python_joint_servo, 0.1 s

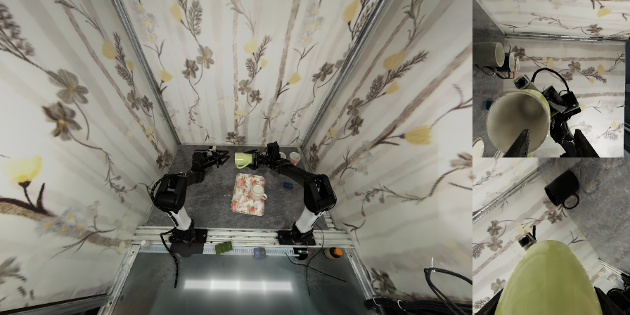R joints 21 100 71 3 -50 103, 398 -16 228, 26 92 -29, -61 -7 -79, 78. L joints -8 98 48 59 54 -101, 404 102 258, 44 -89 8, 2 10 99, 38. Camera -148 49 877, 65 0 -76, 1 -100 2
right.servo_j([0.367, 1.751, 1.235, 0.058, -0.881, 1.794])
right.gripper.move(0.078)
left.servo_j([-0.148, 1.713, 0.843, 1.028, 0.937, -1.771])
left.gripper.move(0.038)

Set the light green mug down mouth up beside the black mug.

right.gripper.move(0.037)
left.servo_j([-0.168, 1.736, 0.863, 1.029, 0.906, -1.763])
left.gripper.move(0.040)
